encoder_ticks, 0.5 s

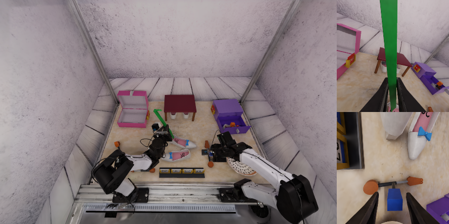R joints 22 64 36 -40 -11 -69, 215 -187 73, 28 31 -91, 96 -1 29, 55. L joints -43 85 25 60 -30 -25, 346 102 197, 98 -22 0, -20 -89 40, 13. Camera -139 71 902, 65 2 -76, 0 -100 -2
2295,2781,2460,1595,1922,1258,55,1564,3020,2330,2729,1705,1768,13

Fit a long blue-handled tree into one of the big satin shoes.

2295,2790,2460,1598,1923,1259,56,1564,3020,2330,2729,1705,1768,0
